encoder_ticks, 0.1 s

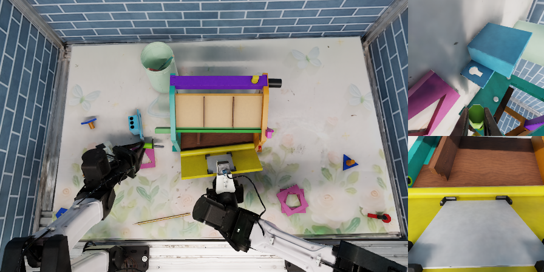R joints 68 97 47 -9 41 50, 242 -19 64, 75 9 -65, 11 -99 -2, 14. L joints 2 88 21 28 27 -85, 339 238 52, 71 -44 -56, 59 -7 80, 17. Camera 154 18 868, 26 2 -97, -1 -100 -2
2819,3156,2584,1941,2513,2613,14,2069,3048,2286,2372,2355,1084,17

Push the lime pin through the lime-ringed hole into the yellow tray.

2815,3173,2601,1927,2522,2627,0,2069,3048,2286,2372,2355,1084,0
